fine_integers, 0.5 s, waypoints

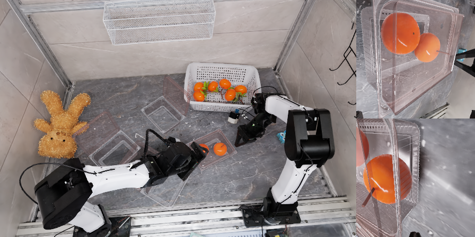R 271 -237 65, -20 49 -85, 33 -78 -52, 0. L 198 -61 109, 38 -66 -65, 33 -56 76, 92. Camera -126 24 889, 55 -2 -83, -7 -100 -2
27114,-23694,6525,-25454,-5126,1379,0,19822,-6060,10924,22083,5942,2634,9220

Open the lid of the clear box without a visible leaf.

27436,-23413,5357,-25444,-5104,1476,0,20222,-7321,9900,22068,6261,2799,9189
